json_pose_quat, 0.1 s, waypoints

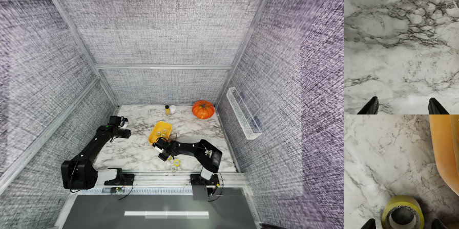R 174 -3 27, 16 28 -95, 87 -49 0, 56. L 296 294 138, 40 -6 -91, -14 -99 0, 56. Camera -123 -70 878, 65 0 -76, 0 -100 0
{"right": {"position": [0.174, -0.003, 0.027], "rotation": [0.080, -0.853, -0.497, -0.140], "gripper": 0.056}, "left": {"position": [0.296, 0.294, 0.138], "rotation": [0.016, 0.976, -0.069, 0.207], "gripper": 0.056}}

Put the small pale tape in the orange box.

{"right": {"position": [0.176, 0.002, 0.016], "rotation": [0.083, -0.856, -0.490, -0.142], "gripper": 0.057}, "left": {"position": [0.296, 0.294, 0.137], "rotation": [0.014, 0.976, -0.071, 0.207]}}
